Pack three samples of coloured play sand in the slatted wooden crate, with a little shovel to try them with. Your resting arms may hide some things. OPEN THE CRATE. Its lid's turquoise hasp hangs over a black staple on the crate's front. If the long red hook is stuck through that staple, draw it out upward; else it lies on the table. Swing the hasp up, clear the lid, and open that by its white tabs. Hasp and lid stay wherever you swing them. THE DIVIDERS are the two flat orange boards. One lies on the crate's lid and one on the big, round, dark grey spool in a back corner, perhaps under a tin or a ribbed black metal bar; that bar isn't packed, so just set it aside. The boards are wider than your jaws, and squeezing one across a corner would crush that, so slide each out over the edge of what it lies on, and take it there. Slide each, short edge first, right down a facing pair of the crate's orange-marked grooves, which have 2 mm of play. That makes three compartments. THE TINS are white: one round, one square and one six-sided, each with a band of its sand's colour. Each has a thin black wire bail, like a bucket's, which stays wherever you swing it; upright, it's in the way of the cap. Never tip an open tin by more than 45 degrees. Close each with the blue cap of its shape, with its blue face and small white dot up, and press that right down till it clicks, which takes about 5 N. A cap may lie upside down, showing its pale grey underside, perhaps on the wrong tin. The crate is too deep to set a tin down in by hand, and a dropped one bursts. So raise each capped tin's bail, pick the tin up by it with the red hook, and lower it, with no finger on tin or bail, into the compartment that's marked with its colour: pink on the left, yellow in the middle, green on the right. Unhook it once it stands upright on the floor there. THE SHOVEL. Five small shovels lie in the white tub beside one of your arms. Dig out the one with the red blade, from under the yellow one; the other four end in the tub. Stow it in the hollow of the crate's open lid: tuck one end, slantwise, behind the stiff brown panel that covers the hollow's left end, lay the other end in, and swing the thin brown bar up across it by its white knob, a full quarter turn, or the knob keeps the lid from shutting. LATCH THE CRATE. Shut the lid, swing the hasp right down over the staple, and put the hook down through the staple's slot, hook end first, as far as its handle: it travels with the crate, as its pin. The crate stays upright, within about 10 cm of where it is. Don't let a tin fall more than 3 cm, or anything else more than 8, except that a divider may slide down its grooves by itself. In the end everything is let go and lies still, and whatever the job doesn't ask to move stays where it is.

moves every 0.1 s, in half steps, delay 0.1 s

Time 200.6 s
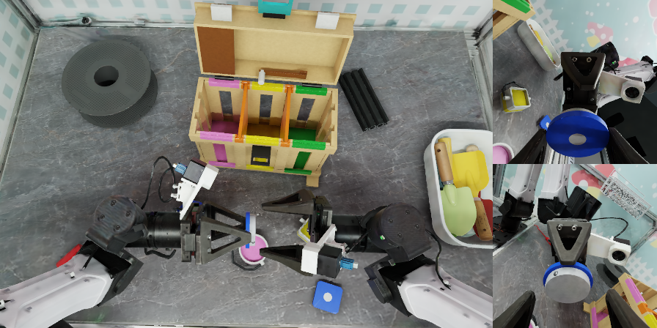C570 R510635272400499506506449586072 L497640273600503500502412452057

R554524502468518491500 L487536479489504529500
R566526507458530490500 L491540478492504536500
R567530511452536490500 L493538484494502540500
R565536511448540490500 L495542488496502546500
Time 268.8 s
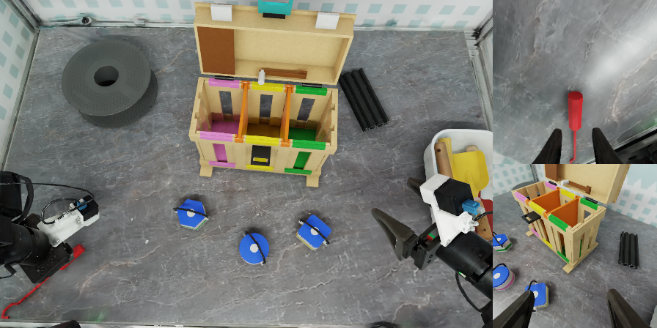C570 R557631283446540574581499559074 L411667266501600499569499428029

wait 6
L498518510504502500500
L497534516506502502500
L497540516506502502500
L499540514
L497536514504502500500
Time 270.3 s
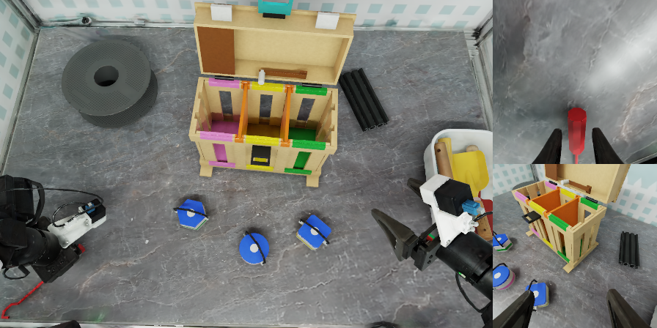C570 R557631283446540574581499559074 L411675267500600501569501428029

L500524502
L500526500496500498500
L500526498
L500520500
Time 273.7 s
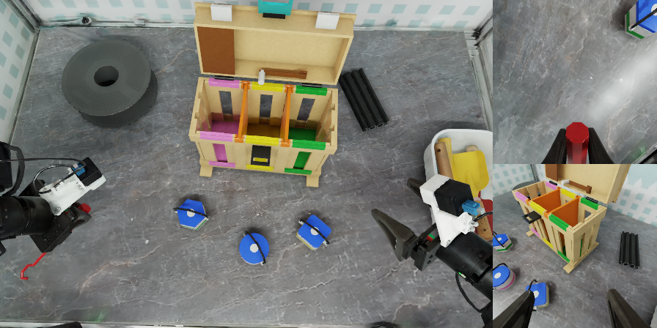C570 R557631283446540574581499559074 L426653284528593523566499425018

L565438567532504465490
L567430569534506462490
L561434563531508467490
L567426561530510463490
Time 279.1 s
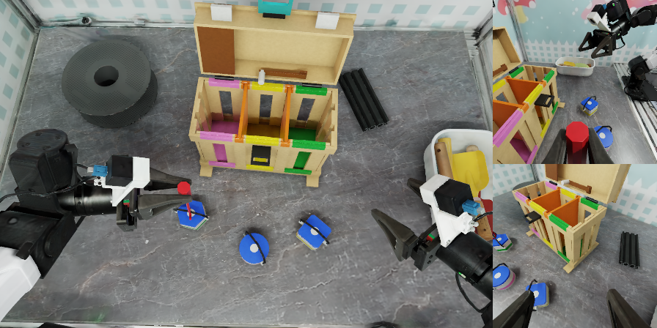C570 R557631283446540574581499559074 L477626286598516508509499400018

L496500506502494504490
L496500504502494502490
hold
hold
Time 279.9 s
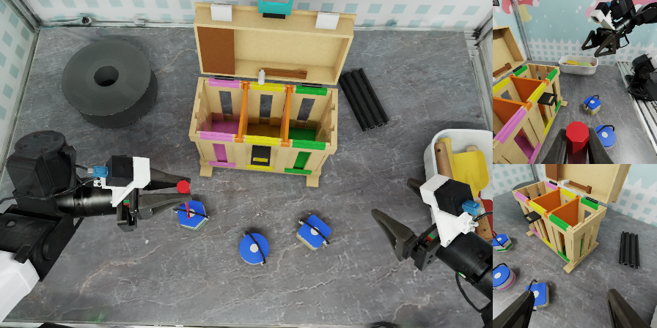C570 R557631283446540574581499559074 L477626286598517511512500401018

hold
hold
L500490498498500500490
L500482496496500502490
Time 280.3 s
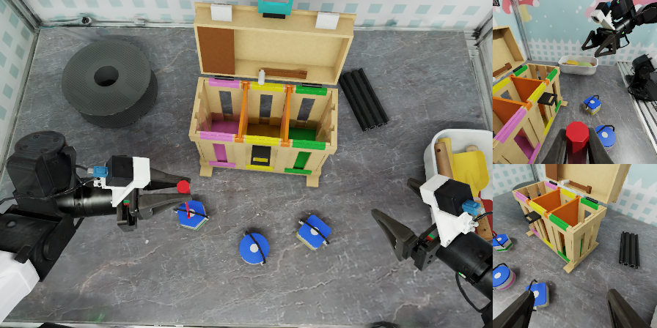C570 R557631283446540574581499559074 L477626286598517511512500401018

L500462496
L500442500
L502422508500494502490
L503418514500488502490
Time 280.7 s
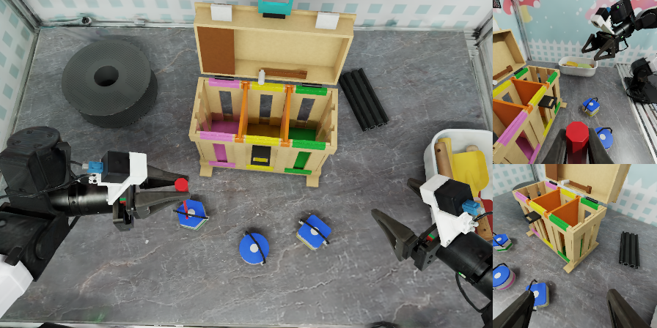C570 R557631283446540574581499559074 L476620287598518513513499401018

L507400518502474500490
L513382521506460496490
L517368523508450496490
L517362527508444494490
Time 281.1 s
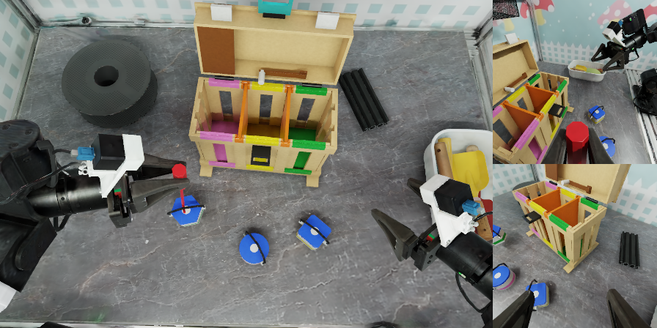C570 R557631283446540574581499559074 L479608288594520526527498404018

L514358533510440494490
L508364536508436494490
L502364536508434492490
L498362536510432492490
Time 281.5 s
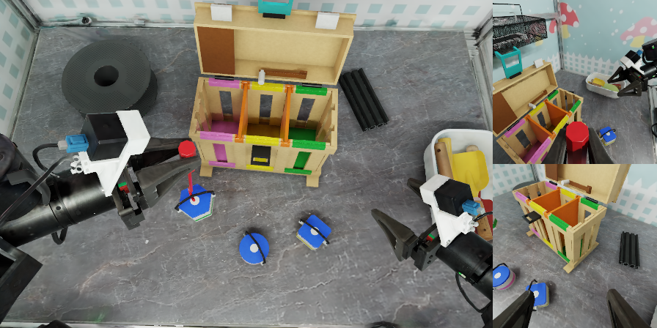C570 R557631283446540574581499559074 L484590289586517548549502413018

L502368540512432489490
L508378548512434489490
L519400557511434487490
L523412563511434485490
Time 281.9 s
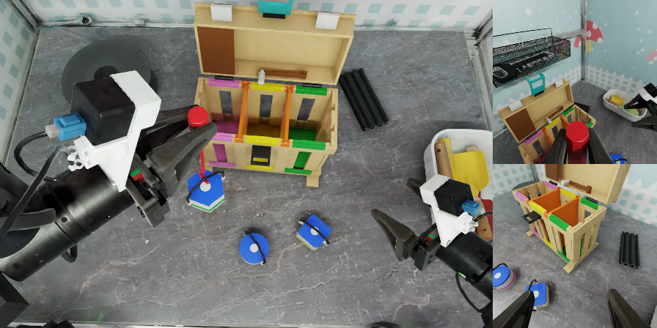C570 R557631283446540574581499559074 L491573292570514570570504429018

L529426565513436485490
L533428567515438481490
L516428553517450479490
L518430551519454477490
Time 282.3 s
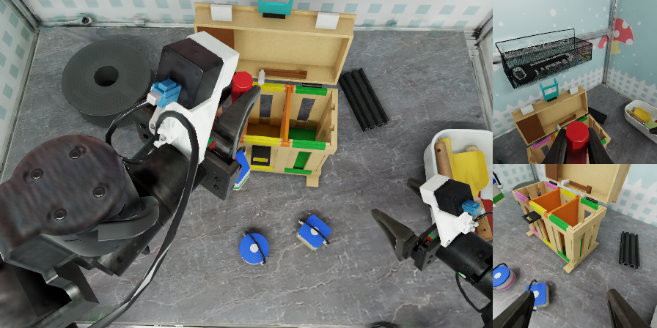C570 R557631283446540574581499559074 L501574300552515584584508447018

L524434551519456477490
L532432547519460477490
L540444548517460479490
L542452550515460479490
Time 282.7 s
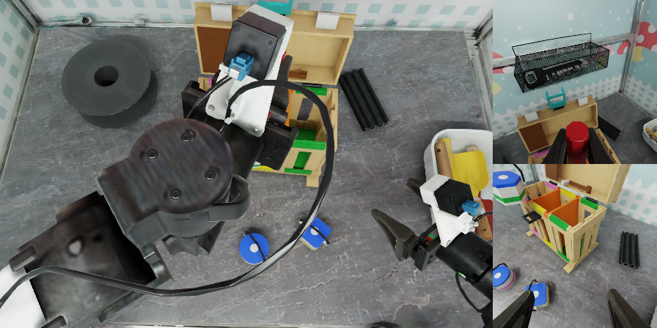C570 R557631283446540574581499559074 L508573307539511592591509460018

L536448544515462479490
L538452546515462479490
L540456546513460481490
L536456540513462481490
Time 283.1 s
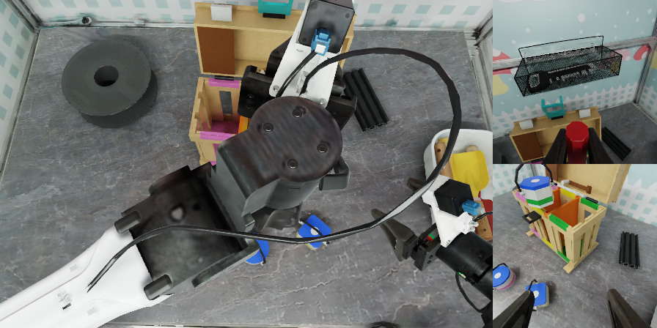C570 R557631283446540574581499559074 L518573315523507597597508476018

L534464535511466481490
L525470529511472483490
L521470525509474486490
L511472516507480488490
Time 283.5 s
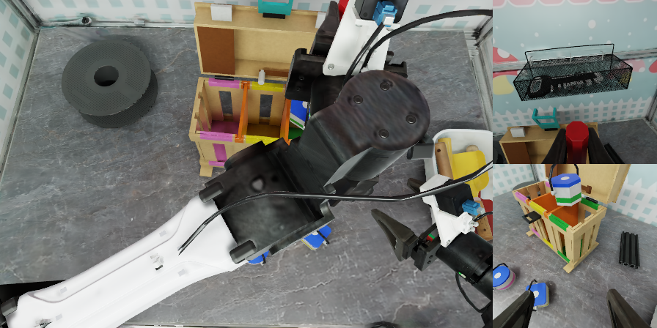C570 R557631283446540574581499559074 L526572321511502599599504489018

L502484504508488490490
L498496496506494492490
L498498494506496492490
L496488492506498492490
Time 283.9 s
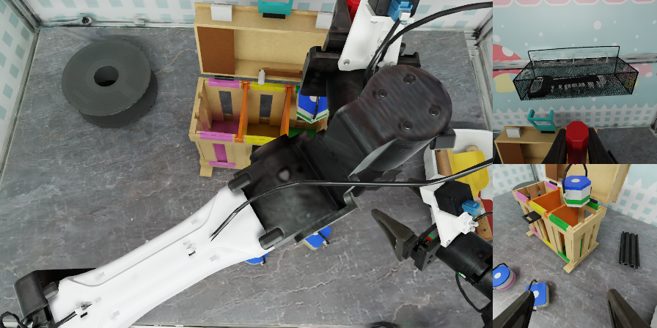C570 R557631283446540574581499559074 L528576323507502600600504493018

L492476490507498488490
L489474488507498488490
L487474489508498490490
L485470487508498490490
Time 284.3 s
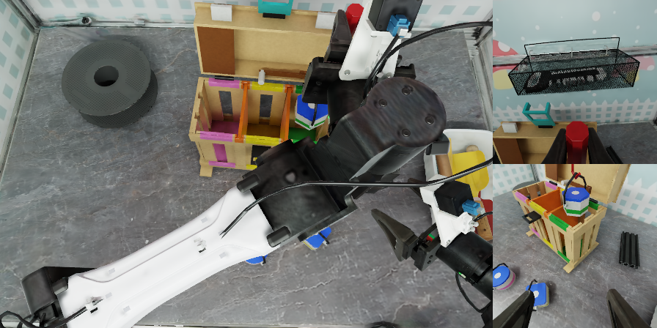C570 R557631283446540574581499559074 L529581324507503600600506493018

L483458487507498488490
L481446485509498486490
L479440485509498486490
L479440485509498486490
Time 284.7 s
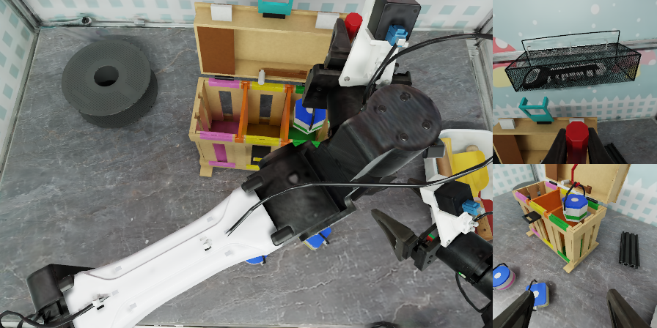C570 R557631283446540574581499559074 L529583324507504600600507493018

L479442485509498486490
L479442485509498486490
L481446485507498488490
L486460491506498492490
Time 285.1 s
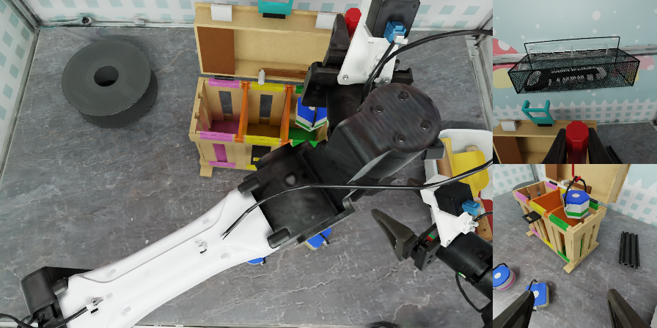C570 R557631283446540574581499559074 L528578322506501600600502494018

L494482496
hold
L504504502
L506504502
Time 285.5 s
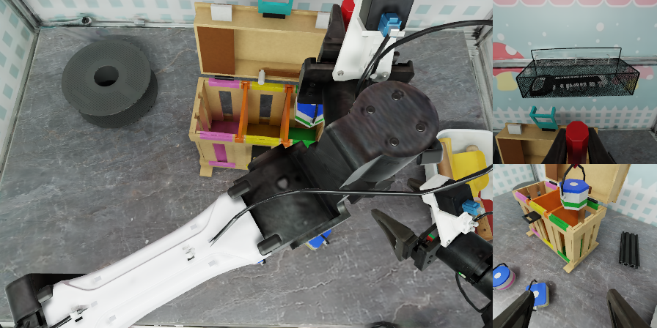C570 R557631283446540574581499559074 L526575322505499600600501495018

L506504502
L506504502
L506510504
L506514504
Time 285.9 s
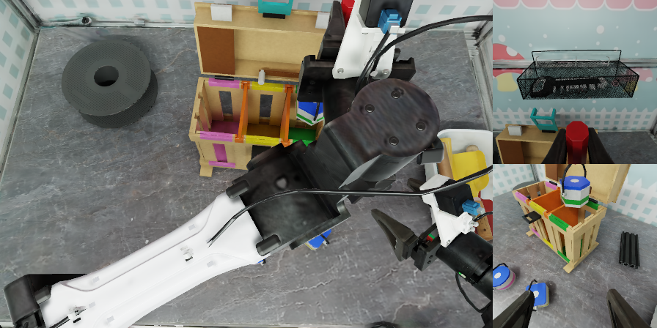C570 R557631283446540574581499559074 L526574322505499600600499495018

L506514504
L506514504
L506514504
L506514504
L504514504
L504512502
L504510502
L502508502
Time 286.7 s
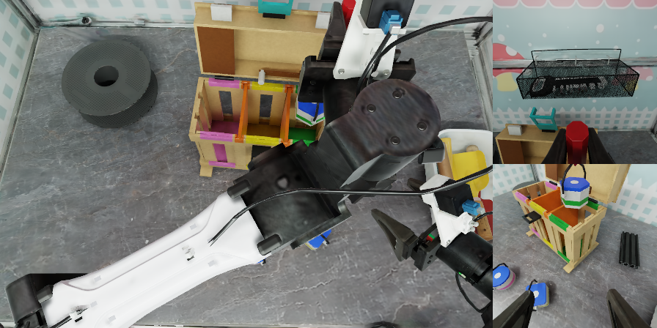C570 R557631283446540574581499559074 L526574322505499600600500495018

L502506502
hold
hold
hold
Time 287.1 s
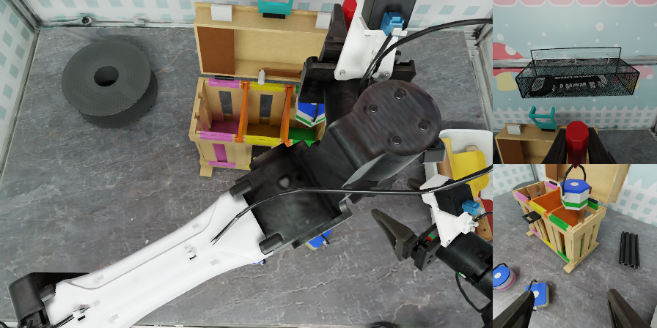C570 R557631283446540574581499559074 L527575322505499600600501495018

L502512500502504496490
L504522500504508494490
L502536502504510494490
L494524498506510490490
L486510495509508482490
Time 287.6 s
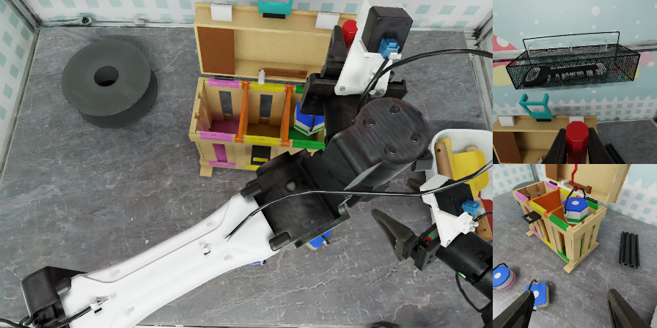C570 R557631283446540574581499559074 L530589323508503600599507492018

L480504491513504477490
L475506489513502475490
L478512491513502477490
L480492493511502479490
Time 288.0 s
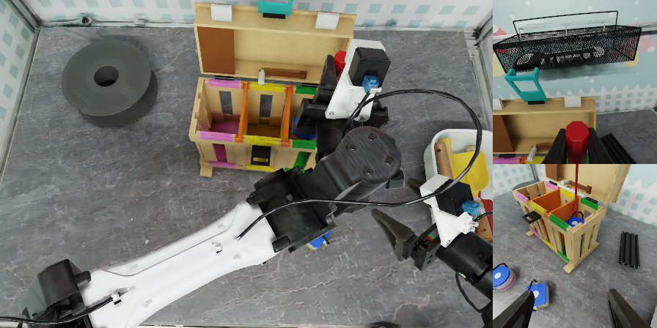C570 R557631283446540574581499559074 L529603322509503600599507490018

L482494495511502479490
L484500495511502479490
L486498495509502482490
L488512497507502486490
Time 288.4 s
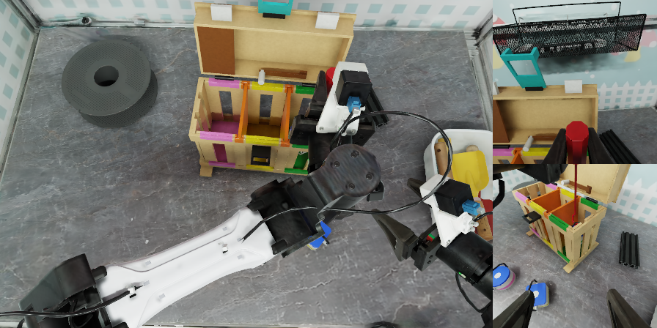C570 R557631283446540574581499559074 L528609322509502600599505491018

L490514498507502486490
L492518498505502488490
L494522500506502492490
L498522502504502492490
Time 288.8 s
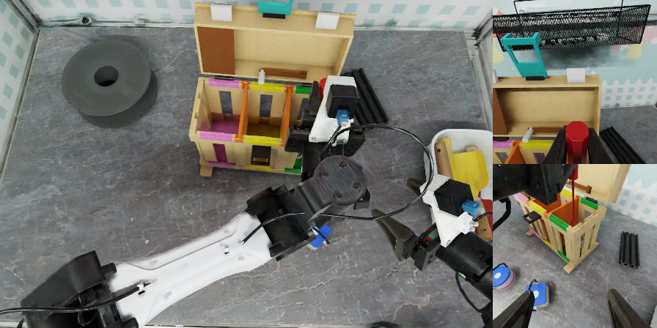C570 R557631283446540574581499559074 L527613321509500600600502491018

L498528504504502494490
L500532504
L500528504
L498520504
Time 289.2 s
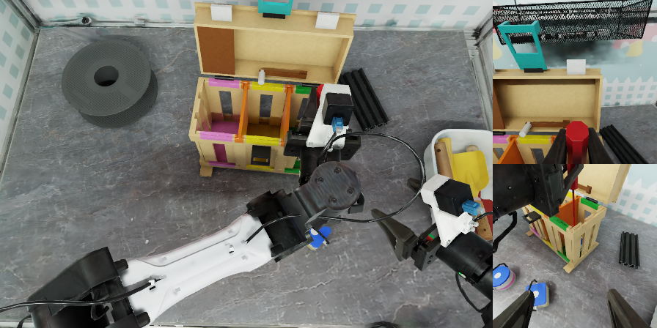C570 R557631283446540574581499559074 L527618321509500600600502491018

L498516504
L498516506
L500522506500502498490
L498524506
